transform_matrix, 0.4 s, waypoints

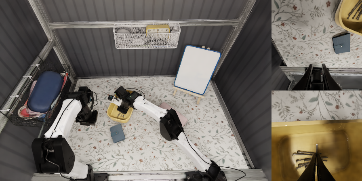R 430 152 38, 33 35 -88, 90 -41 17, 2. L 259 303 149, -2 0 -100, 0 -100 0, 23. Camera -102 39 890, 62 1 -78, -1 -100 -2
right matrix: 0.302 0.895 0.328 0.430 0.840 -0.412 0.353 0.152 0.451 0.169 -0.876 0.038; gripper: 0.002
left matrix: 1.000 -0.005 -0.016 0.259 -0.005 -1.000 -0.001 0.303 -0.016 0.001 -1.000 0.149; gripper: 0.023

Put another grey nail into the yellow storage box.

right matrix: 0.301 0.895 0.331 0.432 0.838 -0.413 0.356 0.152 0.456 0.170 -0.874 0.045; gripper: 0.028
left matrix: 1.000 -0.005 -0.015 0.259 -0.005 -1.000 -0.003 0.303 -0.015 0.003 -1.000 0.149; gripper: 0.025
